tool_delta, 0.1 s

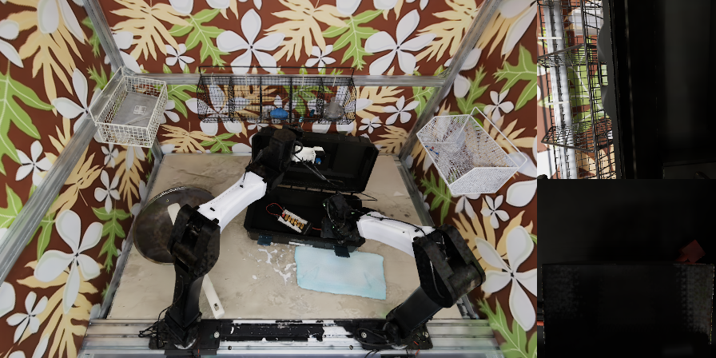R 244 846 437, 5 93 38, 99 0 -14, 68. L 90 575 639, 35 23 91, -9 97 -21, 86. Camera 887, 0 78 63, 100 0 0

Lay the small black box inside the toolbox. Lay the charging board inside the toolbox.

R500500500500500500464 L500500500500500500496
